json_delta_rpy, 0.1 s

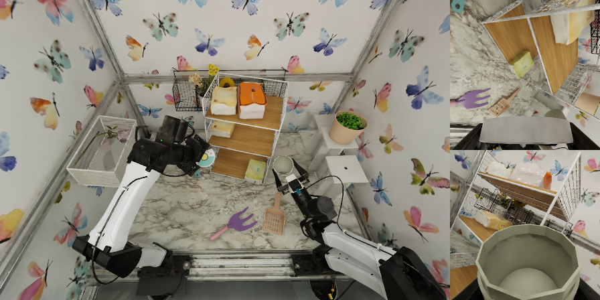R 284 -164 294, 85 42 31, 25 -85 47, 72. L 291 139 357, 49 -46 -74, 54 -51 67, 77. Camera -120 62 896, 63 0 -77, -1 -100 -1

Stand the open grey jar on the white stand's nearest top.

{"right": {"position": {"x": 2.6, "y": -8.9, "z": 2.7}, "rotation": {"roll": 1.1, "pitch": 0.7, "yaw": -0.9}, "grip": 0.74}, "left": {"position": {"x": 1.0, "y": 8.9, "z": 3.7}, "rotation": {"roll": 1.5, "pitch": -0.7, "yaw": 1.0}, "grip": 0.78}}
